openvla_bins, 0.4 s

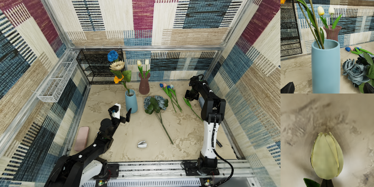R 424 53 1025, 8 49 87, 91 33 -27, 0. L -109 93 781, 38 -72 58, 93 29 -25, 90. Camera 870, -2 -62 -78

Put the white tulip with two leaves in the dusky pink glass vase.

96 74 60 174 106 138 0 128 128 128 128 128 128 255
